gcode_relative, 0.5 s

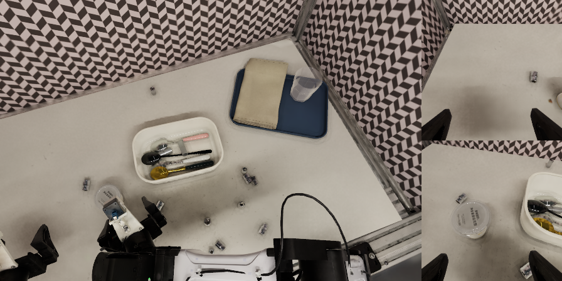R 304 150 90, 82 20 -53, 24 -97 1, 89. L 327 381 113, 88 -1 -48, 0 -100 0, 89. Camera 142 1 766, 37 -15 -92, -35 -94 1

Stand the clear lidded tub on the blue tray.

T1 G91 G1 X-1.7 Y10.9 Z-19.5 A0.2 B-0.9 C2.1 S89.8
T2 G91 G1 X0.0 Y0.0 Z0.0 A0.0 B0.0 C0.0 S89.5
